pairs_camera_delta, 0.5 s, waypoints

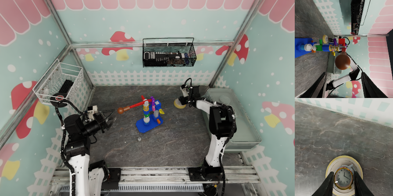R 281 4 1036, -25 -8 97, 94 -28 22, 34. L -177 90 658, 73 -45 52, 13 -66 -74, 59. Camera 883, 0 -63 -78

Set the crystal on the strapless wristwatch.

R: position x=+2 y=+8 z=+8 rotation rx=+0.0 ry=+0.0 rz=-0.1 grip=-2 | L: position x=+0 y=+0 z=+0 rotation rx=-0.1 ry=+0.0 rz=+0.0 grip=+1
